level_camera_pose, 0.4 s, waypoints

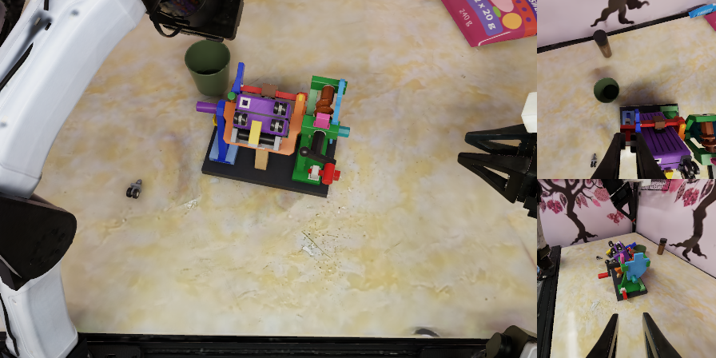R 245 477 249, -84 30 45, 47 0 88, 29. L -73 450 432, 15 85 50, 96 0 -28, 16. Camera 712, -1 91 41, 100 1 0
R561619312416530545547500588029 L482613358515585550596500472016

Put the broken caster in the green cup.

L473619375518584551594500466000
